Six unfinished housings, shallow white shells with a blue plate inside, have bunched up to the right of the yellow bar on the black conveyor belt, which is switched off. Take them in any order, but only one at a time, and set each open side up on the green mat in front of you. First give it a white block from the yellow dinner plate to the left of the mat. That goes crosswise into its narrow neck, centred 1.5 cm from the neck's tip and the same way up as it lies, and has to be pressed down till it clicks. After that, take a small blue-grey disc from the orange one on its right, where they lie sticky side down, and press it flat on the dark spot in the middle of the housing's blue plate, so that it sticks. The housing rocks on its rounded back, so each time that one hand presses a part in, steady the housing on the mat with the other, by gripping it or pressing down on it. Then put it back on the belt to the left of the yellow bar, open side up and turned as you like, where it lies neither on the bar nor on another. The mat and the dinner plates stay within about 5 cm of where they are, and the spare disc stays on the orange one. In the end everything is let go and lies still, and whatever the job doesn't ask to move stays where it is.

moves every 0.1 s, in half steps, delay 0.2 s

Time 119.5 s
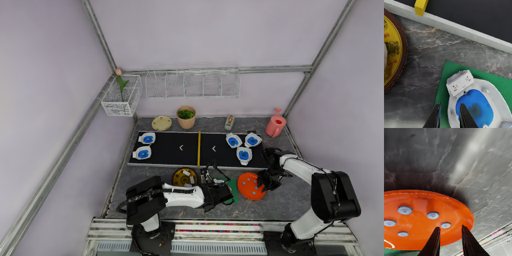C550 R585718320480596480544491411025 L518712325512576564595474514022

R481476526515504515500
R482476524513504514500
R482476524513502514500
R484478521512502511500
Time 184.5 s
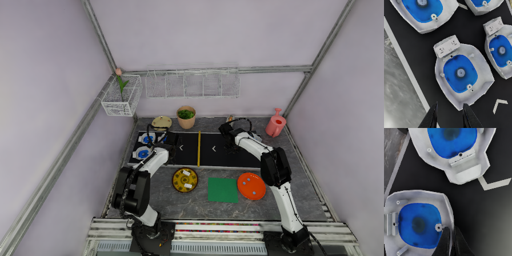C550 R566716388538584538535524410006 L457703365472586543547473584029

R494408477505498503495 L625542395432496461500
R490430463505494503495 L598556412445494471500
R479446434507488504495 L554554434461492484500
R464452415509484505495 L527548453475494491500
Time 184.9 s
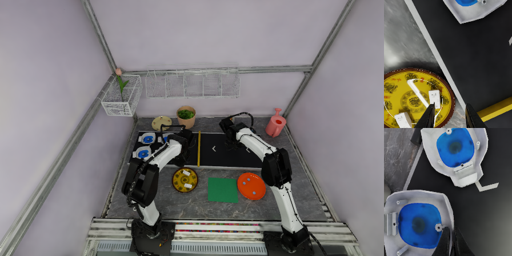C550 R567706387539585536536523409006 L482708353497599512547491588034

R442452393512476507495 L509530466485494499500
R430450385516472509495 L504516475489496499500
R428454368515470510495 L504504484493496501500
R432458356515472510495 L502502483493496501500
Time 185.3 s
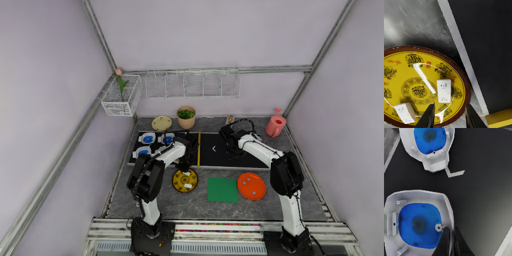C550 R563705368536585537546518413006 L485714349500600504545497589034

R430462344515472510495 L501502482492498502500
R429466337514472512495 L501502482492498502500
R431482342514472512495 L499502481492498502500
R435496351514474512495 L500502484495498502500
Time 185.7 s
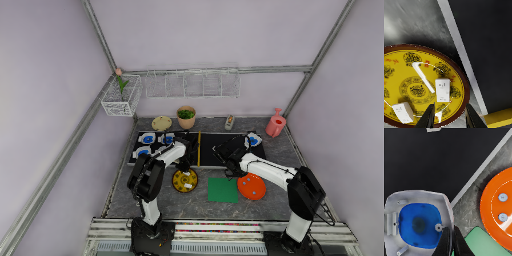C550 R553703344528586543560519422006 L485714349501600504544496590034

R452526388512482511495 L498500487
R462548418512488511495 L498500492
R482550461511498508495 L497500496
R491542486511502508495
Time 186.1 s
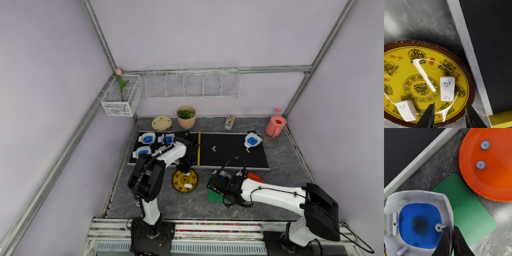C550 R543707319518586548573520435006 L485714347500600501543499590034

R493522501511504506495
R495508504511502506495
R495496504509500505495
R498492504510500503495
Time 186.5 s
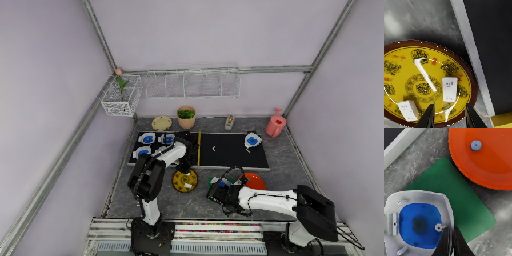C550 R543715315517586548573522435006 L485714347500600501543500590034

R499492502508500502495
R502490501508500502495
R502492501508500502495
R500490500506500501495
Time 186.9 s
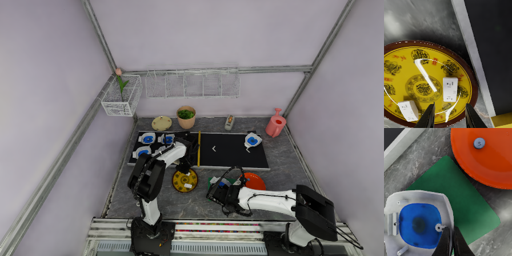C550 R542715315516586549573523436006 L485714347500600501543500590034

R497488501
R497488501
R499490502
R499492502
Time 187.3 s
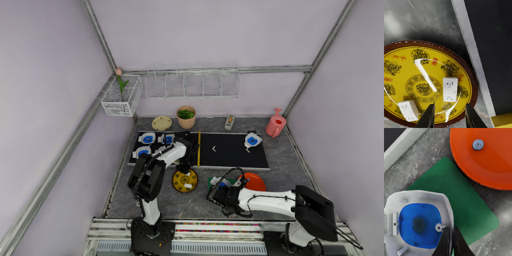C550 R542715315517585551573524436006 L485714347500600501543500590034

hold
hold
hold
hold
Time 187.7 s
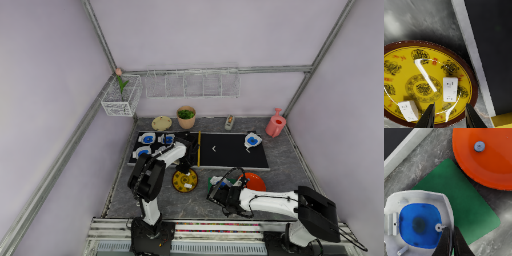C550 R542714316516584552573526436006 L485714347500600501543500590034

R496512498502500505495 L504510502503502499500
R492524498504502509495 L507522504503504499500
R493538496504502509495 L505528503
R492544498503502506495 L505528503
R493538501 L503528504
R497534501500500500495 L504528505
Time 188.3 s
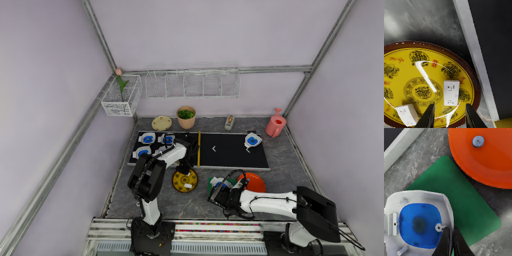C550 R542717315514584553572528436006 L485717346500600501544499590034

R500526500 L505528507
R500520500 L504530505
R500516500 L502528501496502503500
R501516498 L501524498
